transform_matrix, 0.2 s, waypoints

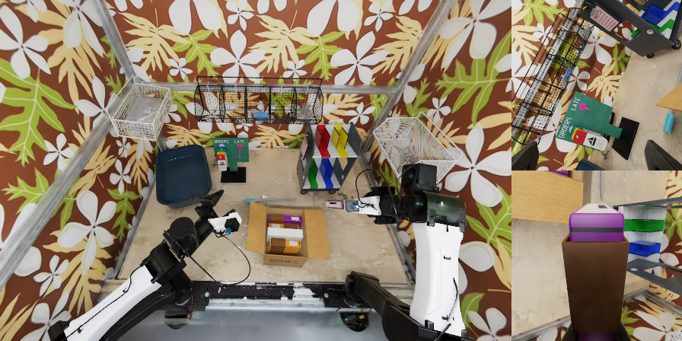R 210 -300 303, 52 18 -84, 84 4 54, 22. L 223 141 279, 84 -54 -9, -34 -40 -85, 82. Camera -130 44 880, 63 0 -77, 1 -100 1
right matrix: -0.132 0.844 0.520 0.210 0.983 0.044 0.178 -0.300 0.128 0.535 -0.835 0.303; gripper: 0.022
left matrix: -0.421 -0.342 0.840 0.223 -0.745 -0.399 -0.535 0.141 0.518 -0.851 -0.087 0.279; gripper: 0.082

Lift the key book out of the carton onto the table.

right matrix: 0.000 0.943 0.333 0.183 0.996 -0.031 0.088 -0.328 0.093 0.332 -0.939 0.241; gripper: 0.000
left matrix: -0.422 -0.345 0.838 0.223 -0.744 -0.397 -0.538 0.141 0.518 -0.851 -0.090 0.279; gripper: 0.083
